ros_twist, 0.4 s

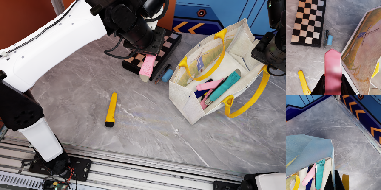R 332 -299 281, 53 -31 -79, -56 -83 -5, 4. L 318 41 286, 49 -29 -82, -28 -94 16, 27. Camera -120 3 687, 55 9 -83, 16 -99 0

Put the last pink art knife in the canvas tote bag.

right_twist: {linear: {x: 0.000, y: 0.000, z: 0.000}, angular: {x: 0.00, y: 0.00, z: 0.00}}
right_gripper: {position: 0.000}
left_twist: {linear: {x: -0.008, y: -0.143, z: 0.122}, angular: {x: -0.24, y: -0.26, z: -0.30}}
left_gripper: {position: 0.000}
